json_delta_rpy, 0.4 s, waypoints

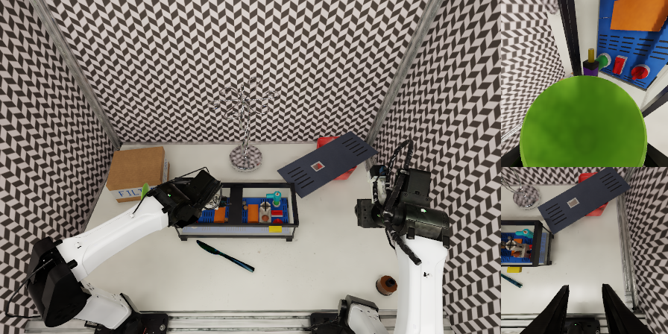R 235 -344 269, 58 0 -82, 0 -100 0, 46. L 320 168 207, 66 31 -68, -73 6 -68, 79. Camera -119 -37 889, 63 0 -78, 0 -100 -1

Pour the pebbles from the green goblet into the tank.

{"right": {"position": {"x": 0.1, "y": 0.0, "z": 0.1}, "rotation": {"roll": -0.2, "pitch": -0.4, "yaw": 0.4}}, "left": {"position": {"x": -3.9, "y": 67.3, "z": 9.4}, "rotation": {"roll": -33.5, "pitch": -8.0, "yaw": 17.8}, "grip": 0.76}}
